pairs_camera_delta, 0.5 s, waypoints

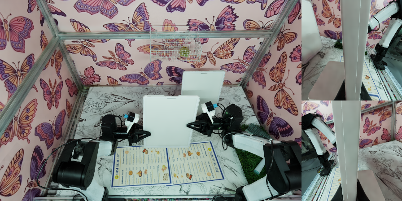R 172 105 761, -100 1 -1, -1 -57 82, 13. L -10 149 787, 100 -1 1, 2 57 -82, 13. Camera 888, 0 -64 -77

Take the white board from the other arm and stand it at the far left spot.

R: position x=+10 y=+2 z=+1 rotation rx=+0.0 ry=+1.4 rz=+1.7 grip=+48 | L: position x=-7 y=-2 z=+1 rotation rx=-0.4 ry=-0.9 rz=-1.1 grip=-13
